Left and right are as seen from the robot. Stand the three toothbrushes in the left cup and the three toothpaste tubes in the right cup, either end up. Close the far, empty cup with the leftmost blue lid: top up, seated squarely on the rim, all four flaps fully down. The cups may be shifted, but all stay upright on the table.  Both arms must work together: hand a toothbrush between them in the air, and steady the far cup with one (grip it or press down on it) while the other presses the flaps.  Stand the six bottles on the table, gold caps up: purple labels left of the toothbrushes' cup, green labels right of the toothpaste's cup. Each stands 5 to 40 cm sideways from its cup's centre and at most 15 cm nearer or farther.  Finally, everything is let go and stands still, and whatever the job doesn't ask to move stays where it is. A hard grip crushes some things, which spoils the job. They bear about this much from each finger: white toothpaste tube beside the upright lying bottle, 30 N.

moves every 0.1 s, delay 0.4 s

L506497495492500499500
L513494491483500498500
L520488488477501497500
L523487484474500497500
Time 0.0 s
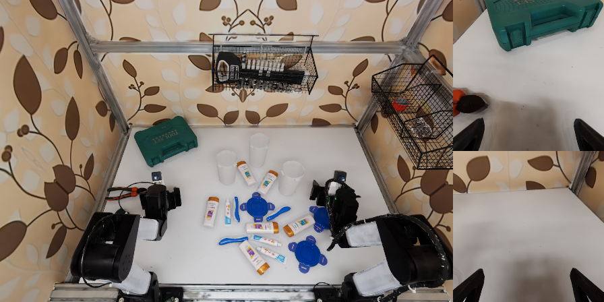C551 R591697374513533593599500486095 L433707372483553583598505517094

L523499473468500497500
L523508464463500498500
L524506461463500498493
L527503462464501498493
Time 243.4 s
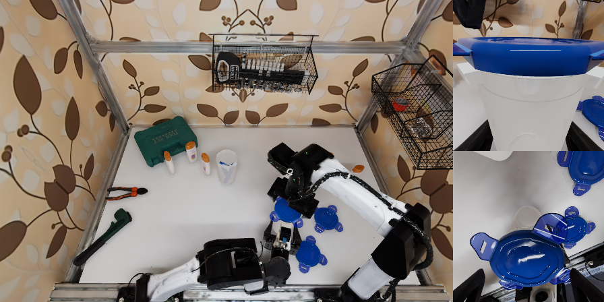C551 R545678338500600500577500436093 L545701338526497596596496474072

R502495498505504503500 L494526498497500513490
R501494500504501501500 L494526499497500513490
R501495500 L494526499497500513490
R501496499 L494526499497500513490
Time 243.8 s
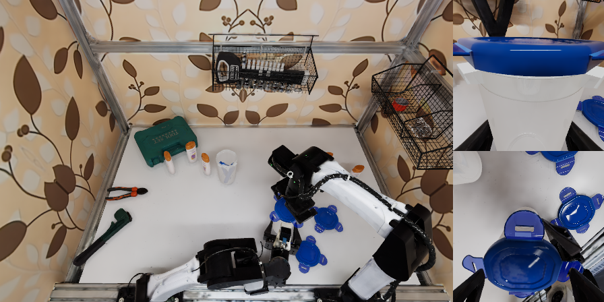C551 R546680337500600500550500413093 L545701338526497596596496474072

R502496499 L494526499497500513490
R502496499 L494526499497500513490
R501496499 L494526499497500513490
R501498499 L494526498497500513490
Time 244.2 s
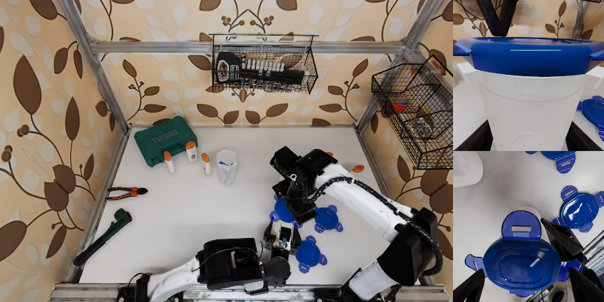C551 R546679337498600502548503412093 L545701338526497596596496474072

L494526499497500513490
L494526499497500513490
L494526499497500513490
R495505504502500502500 L494526499497500513490
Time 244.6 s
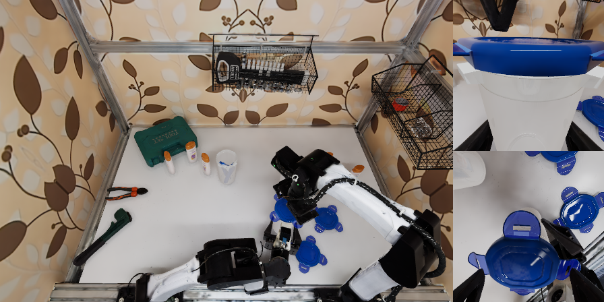C551 R546678337498600504548505412093 L545701338526497596596496474072

R490509509505501504500 L494526499497500513490
R488509513511501507500 L494526499497500513490
R487505516516501510500 L494526499497500513490
R490503513518501511493 L494526499497500513490
R491505511517501510493 L494526499497500513490
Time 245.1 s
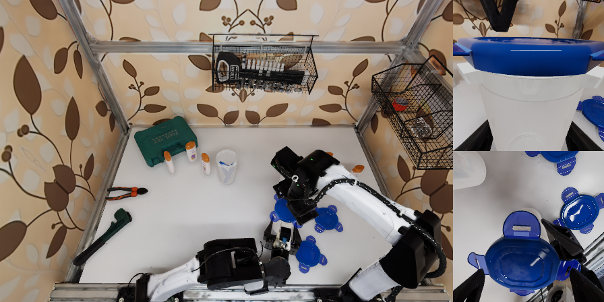C551 R546679337498600505548505412093 L545701338526497596596496474072

R494508507511501506489 L494526499497500513490
R497509504505500503492 L494526499497500513490
R497503504504500502500 L494526499497500513490
R497502504503500502500 L494526498497501513490
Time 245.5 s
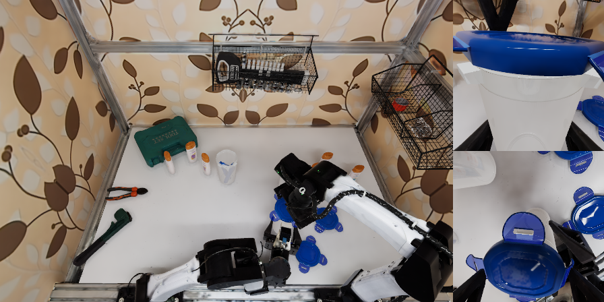C551 R545681337491598517547520414089 L545701338526497596596496474072

R495499509502501502514 L494526498497501513490
R492497514501501501514 L494526498497501513490
R491498516500501501508 L494526499497500514490
R490499517500501500500 L494526499497500514490
